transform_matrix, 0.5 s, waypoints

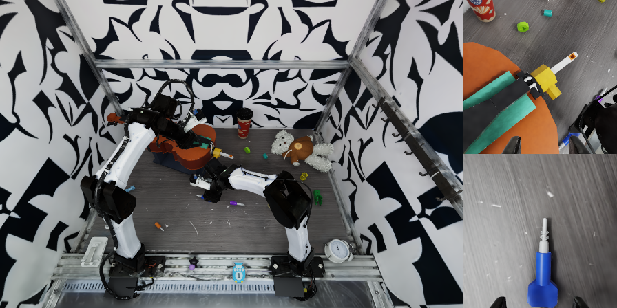R 282 55 53, 9 45 -89, 97 -25 -3, 45. L 398 88 287, 28 -59 -76, -85 -51 9, 33. Camera -137 -39 897, 61 -1 -79, 0 -100 1
right matrix: 0.237 0.967 0.088 0.282 0.858 -0.251 0.448 0.055 0.456 -0.031 -0.889 0.053; gripper: 0.045
left matrix: 0.439 -0.854 0.280 0.398 -0.620 -0.514 -0.593 0.088 0.650 0.086 -0.755 0.287; gripper: 0.033

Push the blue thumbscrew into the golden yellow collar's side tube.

right matrix: 0.247 0.961 0.127 0.283 0.833 -0.277 0.479 0.060 0.496 -0.012 -0.868 0.056; gripper: 0.044
